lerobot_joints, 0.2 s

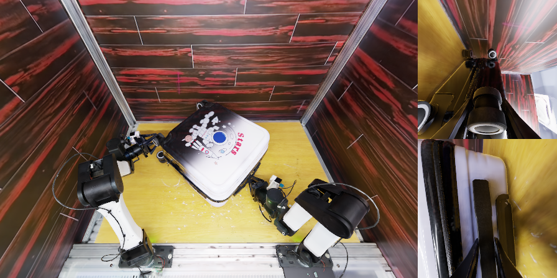R joints 36 102 7 79 15 92, 297 -136 70, 90 35 -26, -23 -13 -96, 26. L joints 22 118 57 55 70 -87, 472 327 159, 67 -74 -3, 6 0 100, 53. Camera -46 58 797, 63 0 -78, 0 -100 -1
{"right_j1.pos": 36.0, "right_j2.pos": 102.1, "right_j3.pos": 7.1, "right_j4.pos": 79.2, "right_j5.pos": 14.9, "right_j6.pos": 92.1, "right_grip.pos": 28, "left_j1.pos": 22.3, "left_j2.pos": 118.1, "left_j3.pos": 57.3, "left_j4.pos": 55.5, "left_j5.pos": 70.1, "left_j6.pos": -87.3, "left_grip.pos": 57}

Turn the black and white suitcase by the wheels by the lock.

{"right_j1.pos": 48.7, "right_j2.pos": 102.9, "right_j3.pos": 7.1, "right_j4.pos": 77.9, "right_j5.pos": 37.9, "right_j6.pos": 100.6, "right_grip.pos": 0, "left_j1.pos": 18.1, "left_j2.pos": 123.5, "left_j3.pos": 66.8, "left_j4.pos": 51.7, "left_j5.pos": 69.2, "left_j6.pos": -87.7, "left_grip.pos": 14}
